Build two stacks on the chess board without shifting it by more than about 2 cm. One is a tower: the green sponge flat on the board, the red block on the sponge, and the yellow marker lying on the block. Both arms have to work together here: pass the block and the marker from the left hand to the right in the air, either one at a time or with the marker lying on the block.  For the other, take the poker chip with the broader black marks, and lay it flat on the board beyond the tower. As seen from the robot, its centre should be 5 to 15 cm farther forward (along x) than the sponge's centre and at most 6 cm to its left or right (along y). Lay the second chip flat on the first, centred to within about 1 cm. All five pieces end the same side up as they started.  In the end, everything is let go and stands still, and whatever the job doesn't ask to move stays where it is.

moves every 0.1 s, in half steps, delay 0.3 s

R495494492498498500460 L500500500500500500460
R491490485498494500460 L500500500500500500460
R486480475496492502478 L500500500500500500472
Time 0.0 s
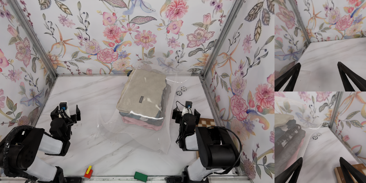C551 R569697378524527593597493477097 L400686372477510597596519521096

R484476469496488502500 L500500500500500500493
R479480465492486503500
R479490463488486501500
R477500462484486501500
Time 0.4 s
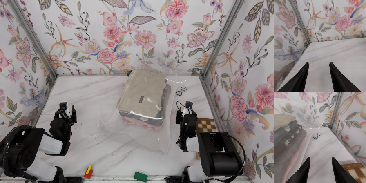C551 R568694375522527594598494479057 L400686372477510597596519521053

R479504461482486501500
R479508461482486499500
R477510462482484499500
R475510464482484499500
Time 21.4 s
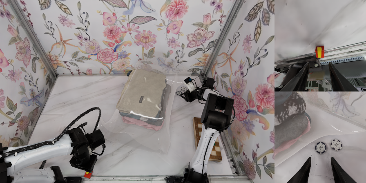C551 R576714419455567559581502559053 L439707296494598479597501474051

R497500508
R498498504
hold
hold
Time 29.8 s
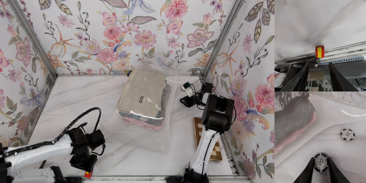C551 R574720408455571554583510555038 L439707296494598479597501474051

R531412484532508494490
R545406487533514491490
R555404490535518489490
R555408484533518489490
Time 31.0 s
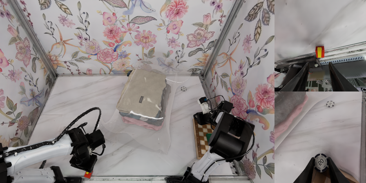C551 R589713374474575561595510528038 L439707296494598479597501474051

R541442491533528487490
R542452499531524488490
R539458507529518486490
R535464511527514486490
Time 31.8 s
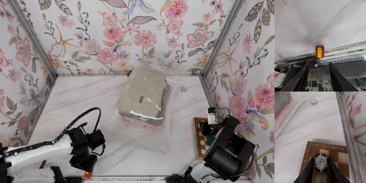C551 R596713361493570571600506504038 L439707296494598479597501474051

R519486513514506493490
R519492511512504493490
R517492511510504495490
R515492509508504495490
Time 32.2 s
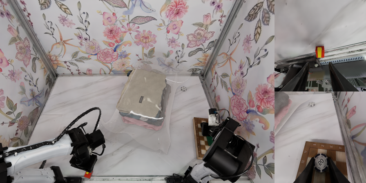C551 R597713361496568573600504502038 L439707296494598479597501474051

R510492505506504498490
R508492505506502498490
R508492505
R508492505
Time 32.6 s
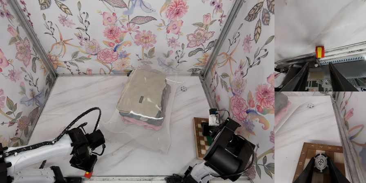C551 R598713362498566575600502501038 L439707296494598479597501474051

R508492503
R508492505
R508492505
R508488503
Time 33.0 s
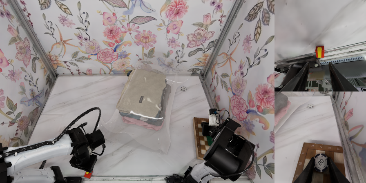C551 R598713362498566575600502501038 L439707296494598479597501474051

R508484503
R508484503504502500517
R508484503504502500516
R508484505504504498512
R510482505504504498500
R510484505506504498500
R510484505504504498500
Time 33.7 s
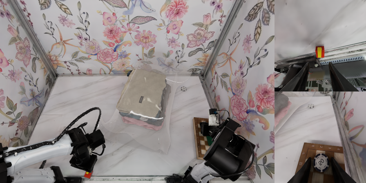C551 R598713362497566575600502502053 L439707296494598479597501474051

R509470507
R507456508
R506436524506494498500
R505418544510484495500
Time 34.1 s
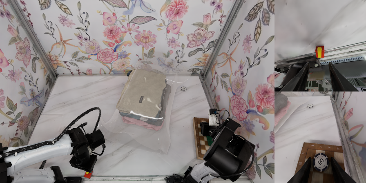C551 R598713362498566575600502500053 L439707296494598479597501474051

R506422576514470493500
R501440592516458493500
R484466604514450495500
R468482607514448499500
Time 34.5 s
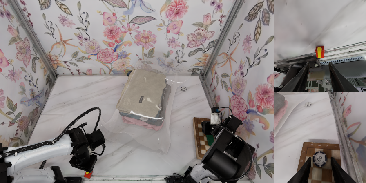C551 R600709362498570571600504498053 L439707296494598479597501474051

R467476589518456497500
R467464595522462496500
R467460601524466496500
R468460609526468498500
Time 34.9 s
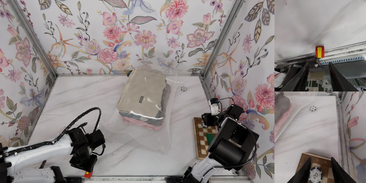C551 R600708374487572568599505514053 L439707296494598479597501474051

R466464613526470498500
R464468611524472500500
R466466607524474500500
R464470607522476500500
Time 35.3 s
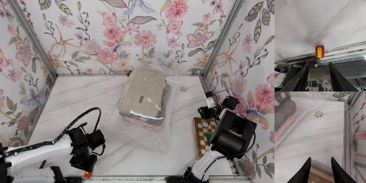C551 R597708385479571567597505525053 L439707296494598479597501474051

R462476607522476502500
R465478597520480502500
R465486597520480502500
R463488599518480503500
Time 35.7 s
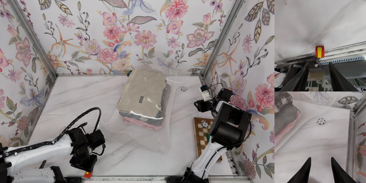C551 R594708398474570566594504533053 L439707296494598479597501474051

R468484587518482503500
R466486587518482503500
R466488581516482503500
R470486578518484503500
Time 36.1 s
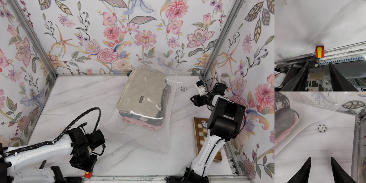C551 R591711409470570565592504538053 L439707296494598479597501474051

R469490573516484503500
R469488563516486503500
R473486562516486501500
R474484556516486501500
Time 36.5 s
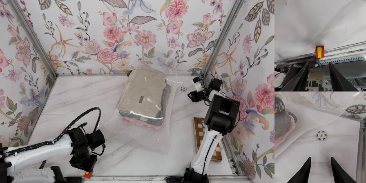C551 R588713418468570564591504541053 L439707296494598479597501474051

R476482550516488501500
R477482546516488501500
R479484544516488501500
R480484548516488501500
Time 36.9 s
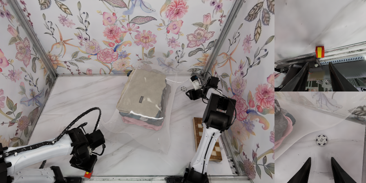C551 R587715423466570563590504543053 L439707296494598479597501474051

R478484548516488501500
R477484544516488501500
R479482538518488501500
R480480534518490501500
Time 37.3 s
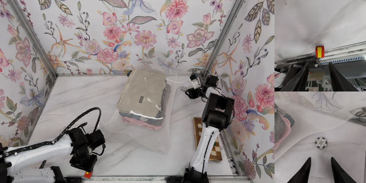C551 R586716426465570562590505544053 L439707296494598479597501474051

R482478531518490501500
R482478531518490501500
R482478531518490501500
R482478531518490501500
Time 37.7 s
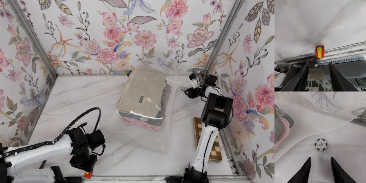C551 R586717427465570562589505545053 L439707296494598479597501474051

R484478529518490501500
R488478525516492501500
R493482517512494501500
R499488510508496499500
R500496504
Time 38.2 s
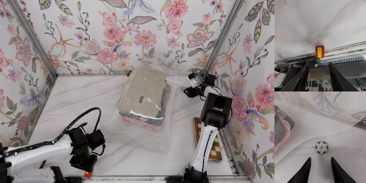C551 R584716429463568563588504547053 L439707296494598479597501474051

hold
R502504498
R502502498
R502502498
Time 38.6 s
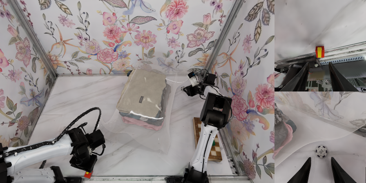C551 R583714431462565566587502549053 L439707296494598479597501474051

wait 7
R495512508
R491520517
R488524521
R485528517
R487524515
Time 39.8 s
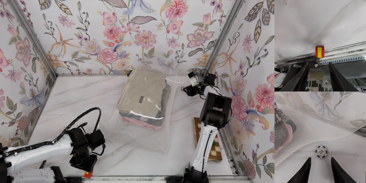C551 R583714432462565566587501549053 L439707296494598479597501474051

R493518515
R497514516
R499506514
R499508514
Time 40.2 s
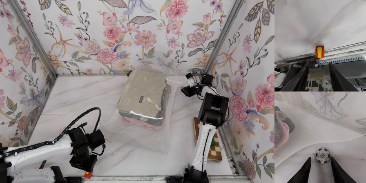C551 R581719434460566564586503551053 L439707296494598479597501474051

R499510512
R499514512
R499512508
R498512506
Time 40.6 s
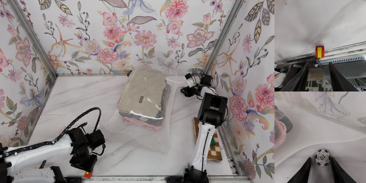C551 R581720435461566564586503550053 L439707296494598479597501474051

R498514502
R498512502
R498512502
R498512500
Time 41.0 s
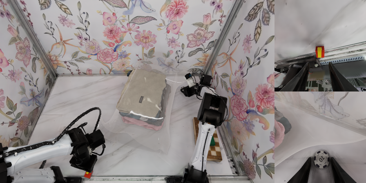C551 R581721436461565566586501550053 L439707296494598479597501474051

R498512500
R498512498
R500512496
R500512496
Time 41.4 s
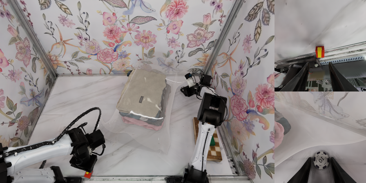C551 R581721436461564566587501550053 L439707296494598479597501474051

R500512494
R500512494
R500512494
R500512494
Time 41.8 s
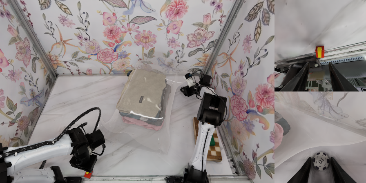C551 R581721437462564567587501549053 L439707296494598479597501474051

R500512494
R500512494
R500510494
R500510494
R500510494496500500477
R498510494496500500477
R500510494496500500487
R502510494496500500492
R502510494496500500492
R502510494496500500492
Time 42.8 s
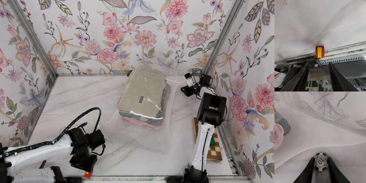C551 R580721437461564567587501549039 L439707296494598479597501474051

R502510494
R502508494
R502508494
R502508494
R502510494
R502510494
R502510494
R502510494
R509488481 L502514506
R516464469 L507528512500496500500
R522446448496504500490 L509548513
R525426432496506500490 L511560513502494498500
R529424430500510500490 L511556515504496496500
R532420439506514500490 L513550515506496494500
R526420450512514499490 L515532515506496494500
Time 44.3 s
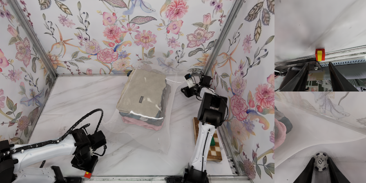C551 R580720433462565565587502549039 L438712296492597478597502474051

R525418458516514499490 L513518513506496494500
R527414456518514497490 L511508511504496496500
R531410454520514497490 L507504508
R532404447522512496490 L502504506
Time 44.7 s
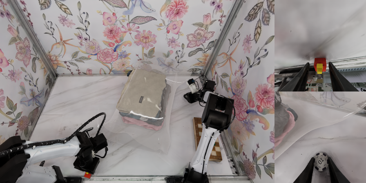C551 R583720419465570562590506543039 L439718297492597478597502474051

R534398447524510496490 L502502504
R530396470526506496490 L502502504
R528392472528504494490 L500502502500498498469
R526390468529502492490 L500502502500498500469
